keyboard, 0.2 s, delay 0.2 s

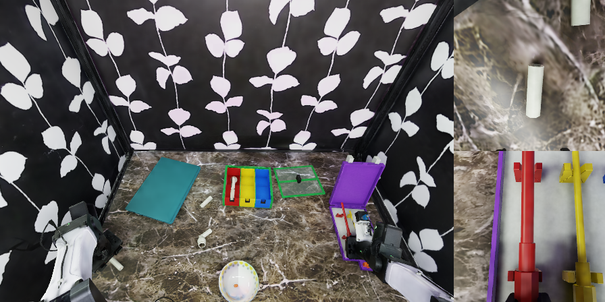R 426 798 329, 5 77 63, 100 -1 -7, 14. L -380 742 255, -13 99 8, 52 1 85, 35. Camera 836, -1 72 70, 100 1 0

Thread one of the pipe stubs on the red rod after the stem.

R> s1 x14
